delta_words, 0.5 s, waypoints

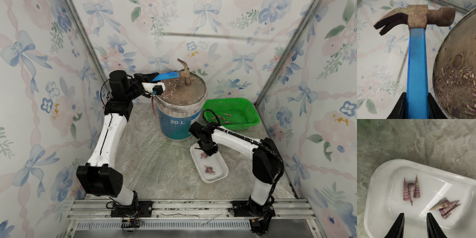R 176 782 400, 20 97 16, 58 1 -81, 30. L -95 405 567, 69 1 73, 19 96 -20, 25. Camera 884, 0 78 63, 100 -1 0

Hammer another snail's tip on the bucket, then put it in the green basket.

R left 1 down 9 near 9 tipright 3 open 1 L right 0 close 25
